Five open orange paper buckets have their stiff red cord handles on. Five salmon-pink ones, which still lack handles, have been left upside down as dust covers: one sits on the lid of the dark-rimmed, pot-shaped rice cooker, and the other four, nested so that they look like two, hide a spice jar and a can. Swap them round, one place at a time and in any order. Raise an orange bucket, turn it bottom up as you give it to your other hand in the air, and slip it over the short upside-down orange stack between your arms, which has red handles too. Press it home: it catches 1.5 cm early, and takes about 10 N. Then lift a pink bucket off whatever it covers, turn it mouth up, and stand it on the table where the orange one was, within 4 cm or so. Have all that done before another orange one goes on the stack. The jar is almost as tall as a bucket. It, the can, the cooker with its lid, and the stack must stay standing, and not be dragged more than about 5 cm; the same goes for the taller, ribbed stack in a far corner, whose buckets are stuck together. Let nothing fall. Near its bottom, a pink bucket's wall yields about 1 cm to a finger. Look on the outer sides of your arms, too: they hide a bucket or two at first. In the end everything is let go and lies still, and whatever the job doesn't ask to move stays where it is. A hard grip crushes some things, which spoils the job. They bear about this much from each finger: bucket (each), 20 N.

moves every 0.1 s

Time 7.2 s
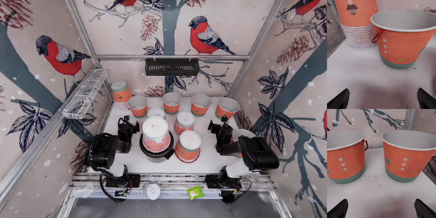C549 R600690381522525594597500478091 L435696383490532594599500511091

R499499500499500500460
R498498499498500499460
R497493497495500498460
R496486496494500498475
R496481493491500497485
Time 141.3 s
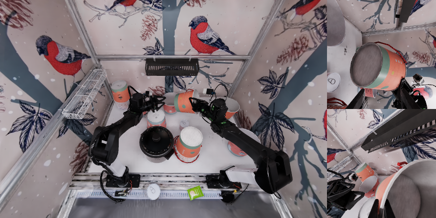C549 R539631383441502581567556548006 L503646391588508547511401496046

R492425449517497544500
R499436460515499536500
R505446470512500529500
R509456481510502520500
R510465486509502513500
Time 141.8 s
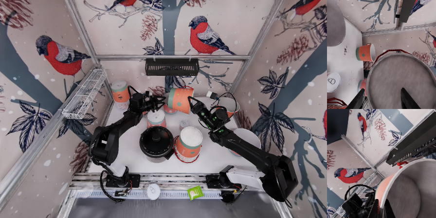C549 R535619373442476578545570555006 L503646391588508547511401496046

R509472489508502509500
R508476490507501507500
R507479490507501506500
R506480490507501505500
R505482491506501504500
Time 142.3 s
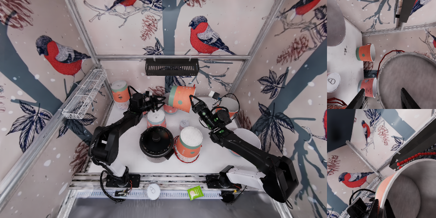C549 R536615371445470578542570557006 L503646391588508547511401496046

R503487493504500502500
R501494497
hold
hold
hold
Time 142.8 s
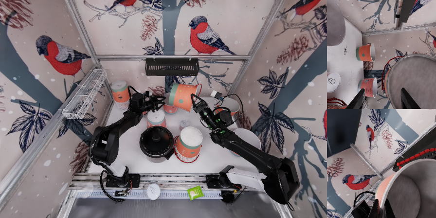C549 R537612370445466577541569559006 L503646391588508547511401496046

hold
hold
hold
hold
hold
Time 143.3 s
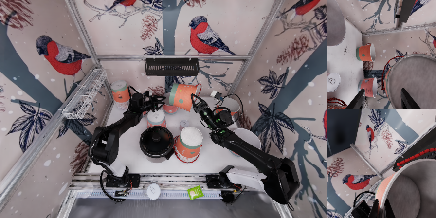C549 R537612370445467577541569559006 L503646391588508547511401496046

hold
hold
hold
hold
hold
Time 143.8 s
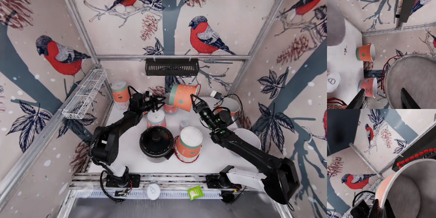C549 R537613370445468577542569559006 L503646391588508547511401496046

hold
hold
hold
hold
hold
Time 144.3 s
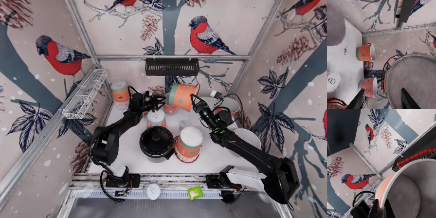C549 R537612370445467577542569559006 L503646391588508547511401496046

hold
L506500500
L511500499
L518498498501498501500
L525497498501496502500
L524497501501495502500
L519497504501495502500
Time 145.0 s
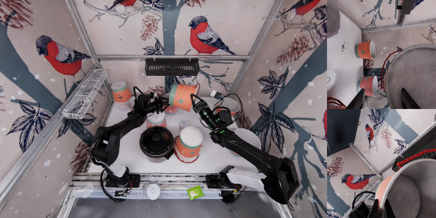C549 R537612370445467577542569559006 L511647388588509546512401497046

L513495508501495501500
L512494510501495500500
L509495509501496500500
L506495507
L505494505
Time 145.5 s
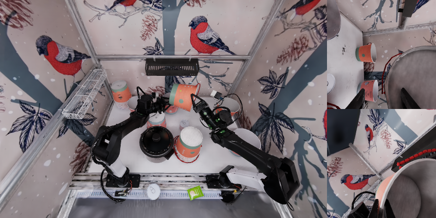C549 R537612370446467577542569559006 L513647389586510550513401497046

L504494504
L504494504
L504494504
L504495503
L503496501
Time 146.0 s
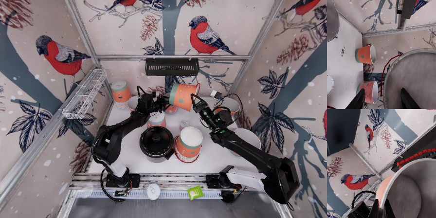C549 R537612370446467577542569559006 L514646391586510551513401496046

L502498500
L502498499
L502499499
L502499499
L501499499
L501499499
L501499498
L501499498
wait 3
L501499499501501500460
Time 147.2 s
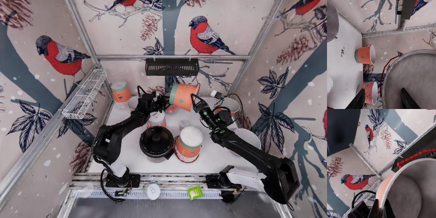C549 R537612370446467577542569559006 L514646391585510551513401497036

L501500499501501500460
L500500499500501500480
hold
R502500501
R502500501
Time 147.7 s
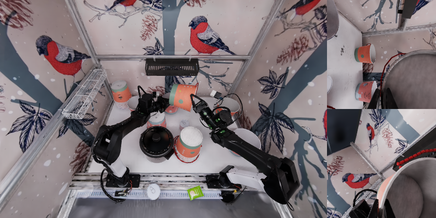C549 R537612370444467576542568560006 L515646390586510550513401498007

R502500501 L499499500502500501506
R502500501
hold
hold
hold
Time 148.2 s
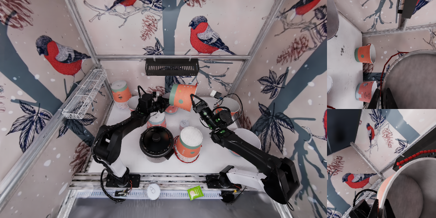C549 R537612370444467576542568560006 L515646390586510550513401498007

hold
R501500501500501501522
R502500501500501501522
R501500501500501500513
L498499503498498498500
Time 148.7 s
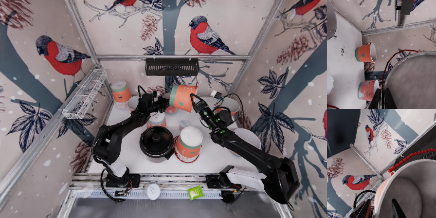C549 R537612370446467577540571558027 L515646390587510549515401494005

L498499503498498498500
L498499503497498498500
R504502495 L498500503497498498500
R510503492 L498501503498498499500
R523506483 L494500505
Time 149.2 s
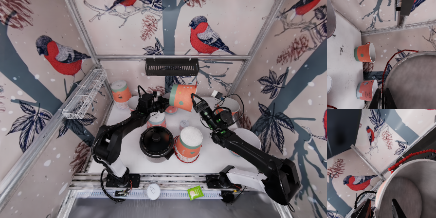C549 R539611369446465577540570560027 L515646390587509549513401495005

R534511476 L490499508
R543506467499500497500 L488498508500499501500
R544498461497498497500 L485496510501500503500
R539494459496497497500 L491492503505502510500
R532499462493497496500 L498490495509505517500
